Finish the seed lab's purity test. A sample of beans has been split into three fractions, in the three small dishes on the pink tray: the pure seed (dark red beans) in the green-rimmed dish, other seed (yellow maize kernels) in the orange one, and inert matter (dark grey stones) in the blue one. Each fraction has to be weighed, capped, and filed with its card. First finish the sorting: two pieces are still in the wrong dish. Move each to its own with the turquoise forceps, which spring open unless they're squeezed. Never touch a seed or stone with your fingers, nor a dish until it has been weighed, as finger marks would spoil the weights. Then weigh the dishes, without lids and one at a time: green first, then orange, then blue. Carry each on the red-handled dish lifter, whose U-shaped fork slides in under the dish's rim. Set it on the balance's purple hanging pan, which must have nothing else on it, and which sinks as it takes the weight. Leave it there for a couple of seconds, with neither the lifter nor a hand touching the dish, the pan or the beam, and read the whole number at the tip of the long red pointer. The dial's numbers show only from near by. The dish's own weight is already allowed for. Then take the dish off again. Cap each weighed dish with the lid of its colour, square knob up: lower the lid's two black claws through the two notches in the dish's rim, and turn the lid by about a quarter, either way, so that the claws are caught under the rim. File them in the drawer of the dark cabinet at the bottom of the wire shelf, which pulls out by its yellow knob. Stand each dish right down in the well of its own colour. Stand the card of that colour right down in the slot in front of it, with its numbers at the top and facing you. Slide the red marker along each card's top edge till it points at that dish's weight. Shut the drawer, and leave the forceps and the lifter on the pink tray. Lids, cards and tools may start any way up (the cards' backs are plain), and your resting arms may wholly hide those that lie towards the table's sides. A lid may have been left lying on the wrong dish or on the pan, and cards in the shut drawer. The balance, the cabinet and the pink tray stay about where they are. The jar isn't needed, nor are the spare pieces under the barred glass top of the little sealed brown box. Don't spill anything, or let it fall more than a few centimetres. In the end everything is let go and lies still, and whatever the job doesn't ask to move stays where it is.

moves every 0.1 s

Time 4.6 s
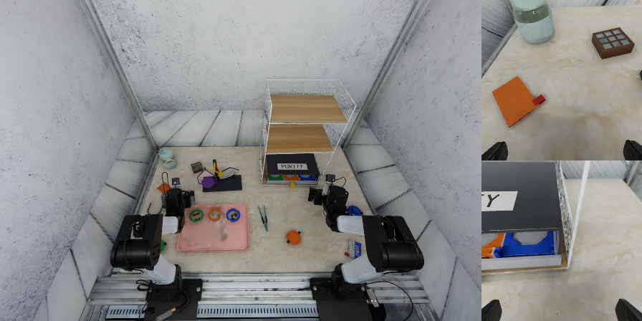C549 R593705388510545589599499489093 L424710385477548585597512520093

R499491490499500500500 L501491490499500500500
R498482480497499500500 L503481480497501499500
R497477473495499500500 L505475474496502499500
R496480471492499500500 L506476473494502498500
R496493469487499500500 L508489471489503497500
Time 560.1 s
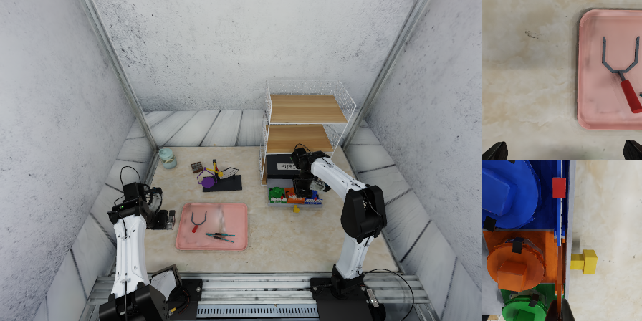C549 R563701373499600500496500400002 L421687337501595532600499500093

hold
hold
hold
hold
R500501502
R500501502
R500500502
R500500502
R500501502
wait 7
R500504501
R500507501498500499500
R501508500
R501511499496500499500
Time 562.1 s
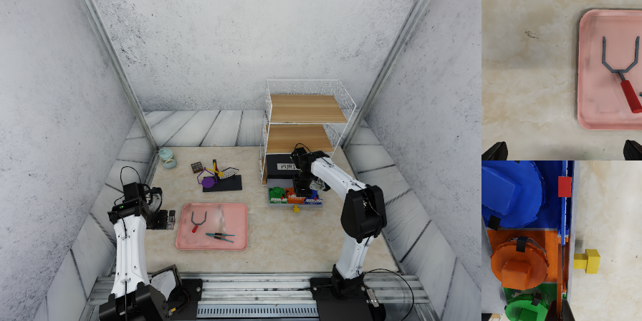C549 R563701374499600501496501400002 L421687337501595532600499500093

R501514498495500499500
R501515498495500499500
R500512498496500499500
R500508498497500499500
R500507498
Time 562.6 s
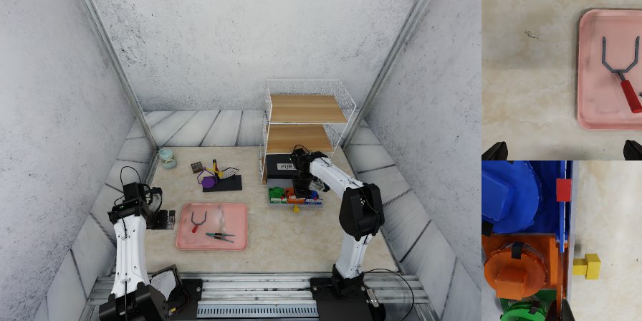C549 R563703374500600499496499400002 L421687337501595532600499500093

R500507498
R500506498
R500506498
R500506498
R500506498
R500506498
R500506498
R500506498
R500505498
R500505498
R500505498
R501505498
R500502498500500500500
R500498499501500500500
R500495499502499501500
R500492499503500501500
R500492499503500501500
R499492499503500501500
R500492499503500501500
R500492499503500501500
R500492499503500501500
R500492499503500501500
R500492499503500501500
R500492500
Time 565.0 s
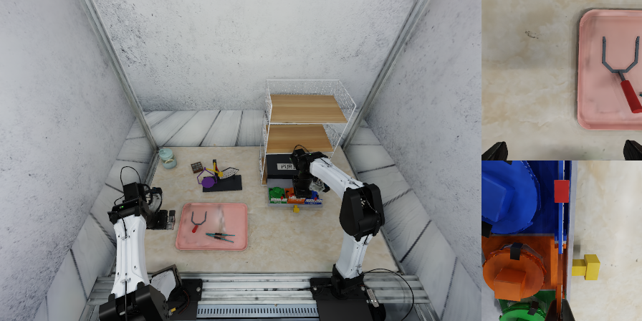C549 R563703374500600499496499400002 L421687337501595532600499500093

R500492500
R500494500
R500497500
hold
hold
hold
R499500500
hold
hold
hold
hold
hold
R499499499
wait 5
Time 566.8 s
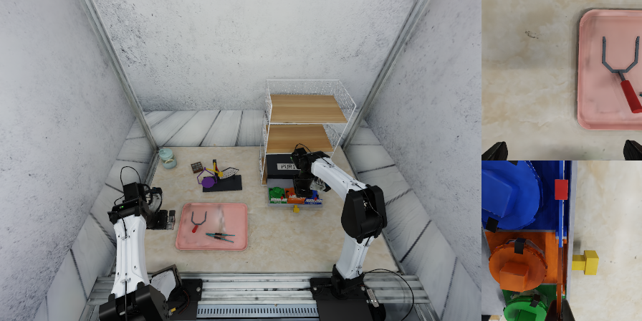C549 R563701374499600501496501400002 L421687337501595532600499500093

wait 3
R500503500
R500507500498500500500
R500508500
R500510499497500499500
R500513499496500499500
R500514499496500499500
R500512499496500499500
R500509500
R500507500
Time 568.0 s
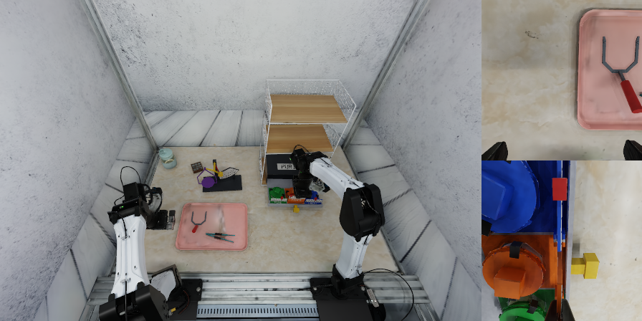C549 R563703374500600499496499400002 L421687337501595532600499500093

R500507499
R500507499
R500506499
R500504499
R500502499
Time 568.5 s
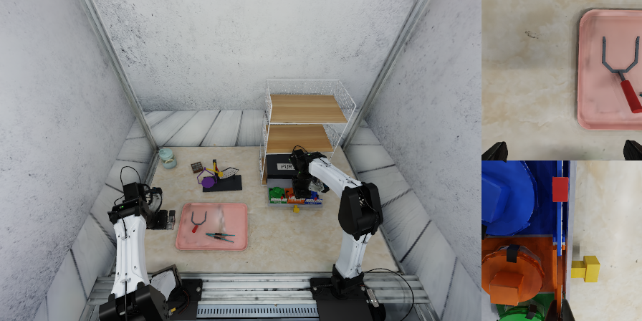C549 R563704374501600497496497400002 L421687337501595532600499500093

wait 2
R500504499
R500507500501500500500
R500510500
R500512500502499501500
R500512500
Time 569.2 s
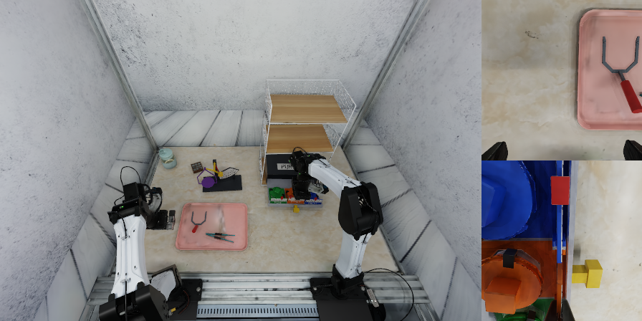C549 R563707374500600497496497400002 L421687337501595532600499500093

R500511500
R500507501
R500503501
hold
hold
hold
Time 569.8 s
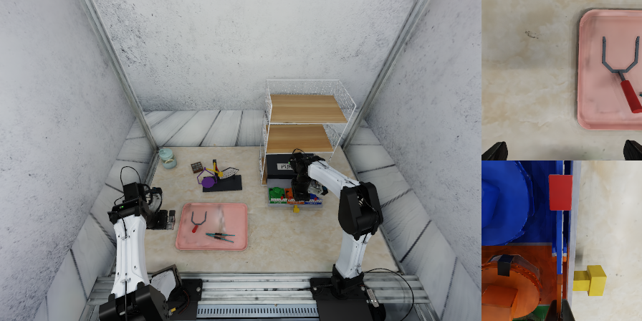C549 R563709374500600498496498400002 L421687337501595532600499500093

hold
hold
hold
hold
R499500500501499501525
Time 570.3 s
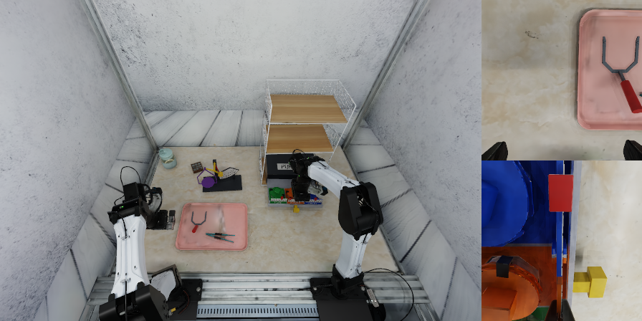C549 R563709373500600498496498400007 L421687337501595532600499500093

R499500500501500500525
R499499501501500500515
R500496502
R500496501
R500496501
R500496501
R500496501
R494494501
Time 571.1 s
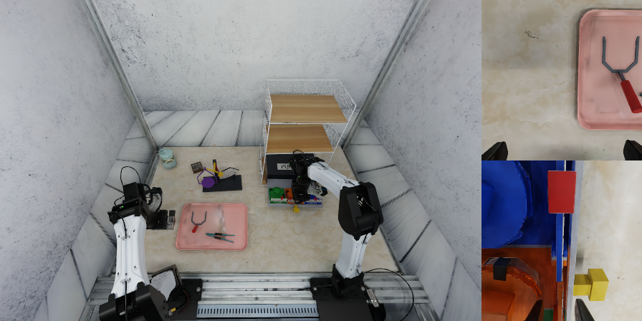C549 R563710374500600498497498400026 L421687337501595532600499500093

R489492502
R485491501
R490495499
R493499497498502499500
R495501496497502499500
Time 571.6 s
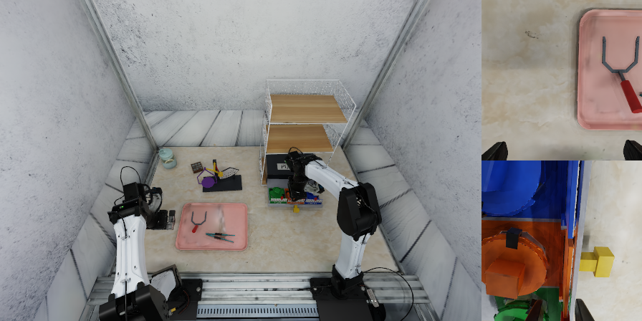C549 R558706375499600501498501400026 L421687337501595532600499500093

R493501497497502499500
R492501498497501499500
R491502498497501499500
R493504497496501499500
R496507496496502498500
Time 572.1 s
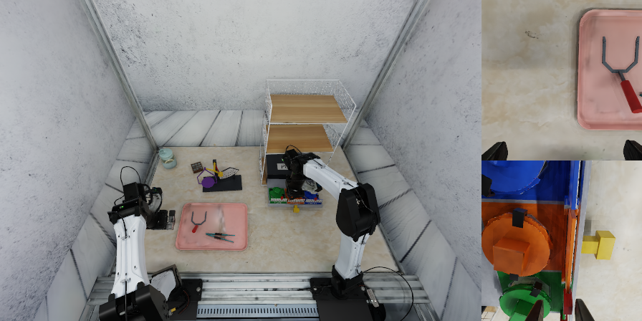C549 R555703375498600503498503400026 L421687337501595532600499500093

R498509496495502498500
R500511496495502498500
R500511497496501498500
R500510497496501498500
R500510497496501498500
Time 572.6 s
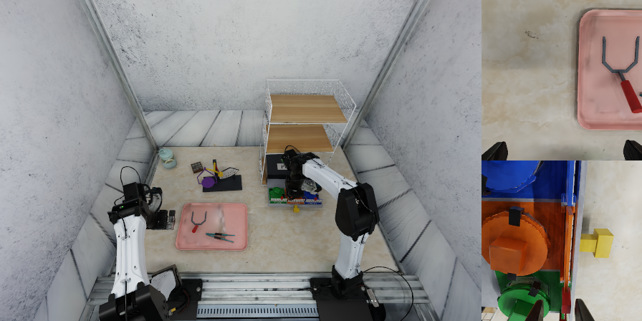C549 R555704375499600501497501400026 L421687337501595532600499500093

R500509497496501498500
R500505498
hold
hold
hold
